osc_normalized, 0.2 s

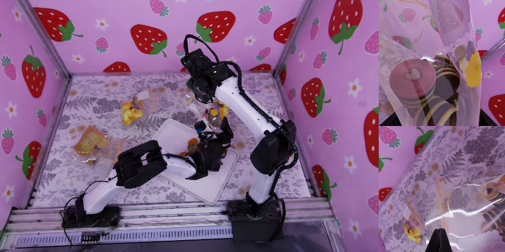R 399 -109 267, 60 3 -80, -58 -66 -47, 2. L 317 -180 156, 98 -18 2, -15 -75 65, 77. Camera -182 -36 913, 54 -4 -84, -4 -100 2

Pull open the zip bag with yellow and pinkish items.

[0.004, 0.001, 0.001, -0.005, -0.003, 0.009, 1.00, -0.011, -0.010, 0.007, -0.004, -0.003, -0.007, -1.00]
